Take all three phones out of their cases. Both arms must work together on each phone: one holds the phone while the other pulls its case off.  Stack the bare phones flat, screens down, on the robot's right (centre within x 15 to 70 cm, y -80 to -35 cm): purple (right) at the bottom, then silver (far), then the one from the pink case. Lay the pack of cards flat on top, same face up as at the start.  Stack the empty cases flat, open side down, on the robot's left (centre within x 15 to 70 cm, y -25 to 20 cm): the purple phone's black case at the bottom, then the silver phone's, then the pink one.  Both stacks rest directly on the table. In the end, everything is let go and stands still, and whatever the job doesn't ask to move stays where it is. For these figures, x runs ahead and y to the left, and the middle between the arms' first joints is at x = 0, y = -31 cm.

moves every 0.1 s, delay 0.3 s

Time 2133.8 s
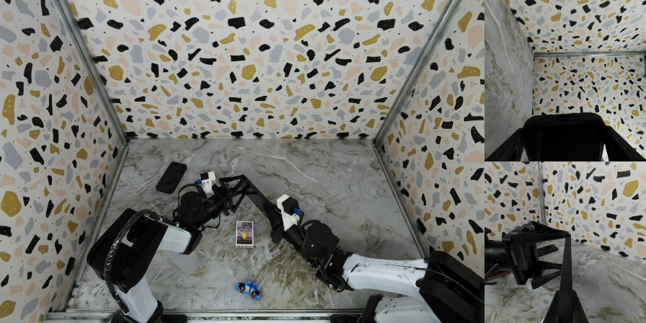C549 R517664352438501578578499562009 L503669374577495563496400498074

R502500501 L493501494
R503500502 L495501495
R503500502 L495501495
R503500502 L495501495
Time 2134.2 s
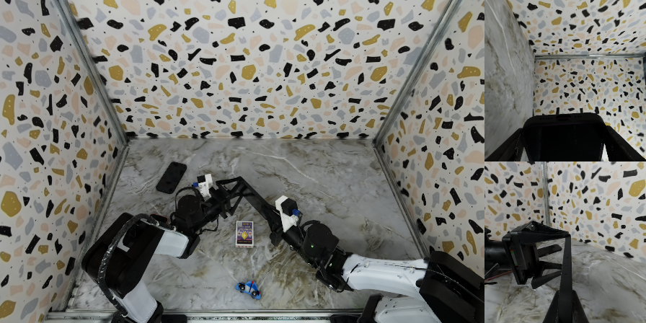C549 R516664351435501576576499565009 L501669372576496565496400498074

R503500502 L495501495
R504500503 L496500496
R504500503 L497500497
R505500504500503500492 L499500498
R505500504500503500492
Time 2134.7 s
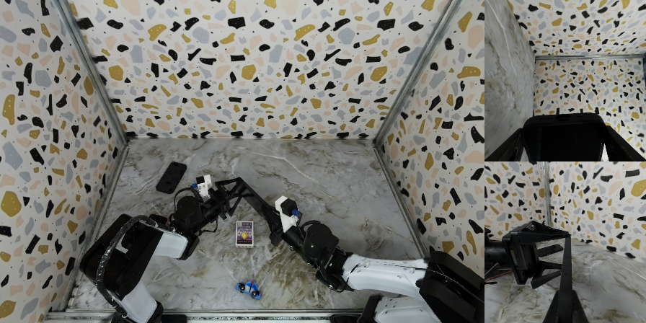C549 R515664351434501575575499566009 L500669372575496566496400498074

R505500504500503500492
R505500504500503500492
R505500504500503500492
R504500504500503500492
R502498497500498500492 L495499488500496500490
R499496490500492500492 L489496478500490500490
R497493484500488499492 L484494471500485499490
R498492483500487499492 L485492470501483499490
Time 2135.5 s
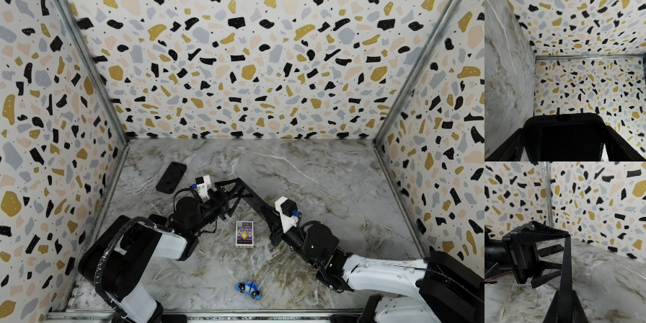C549 R515664350433501574574499567009 L500669371575496566497400498074

R498492482500487499492 L486493470500482499490
R497494482499486499492 L486495470500482499490
R496494482499485499492 L486496469499482499490
R496495483499485498492 L486497469499482500490
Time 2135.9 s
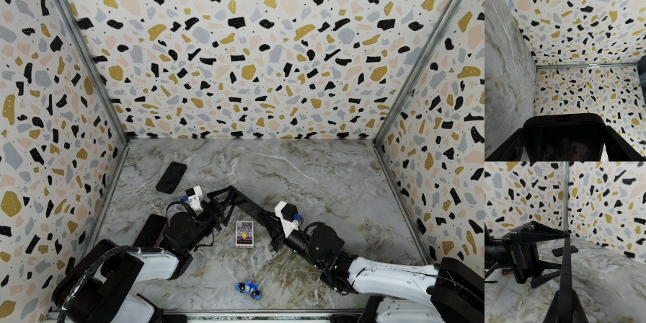C549 R513662343423500563563499577009 L494667362565495576497400496074

R496495482498485499493 L487497468499481500490
R495495482498485498493 L487497468499481500490
R497498489498491498492 L491500480498487500490
R497498492497492498493 L492501482498488500490
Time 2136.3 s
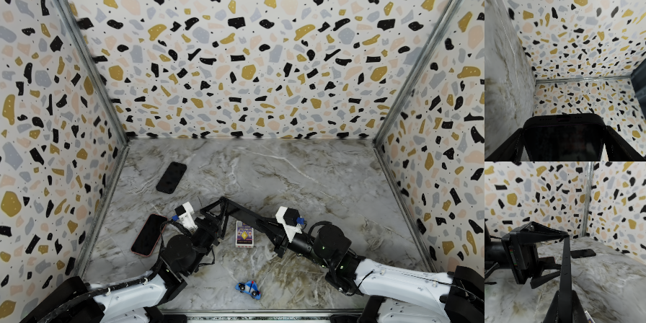C549 R511659336412499548548498588009 L489664350549493587498400494074

R497498493497493498493 L493501482498489500490
R497498492497492498493 L492500481499488500490
R497498496497495498493 L493501487499491500490
R497498498497496497493 L494501490499492500490
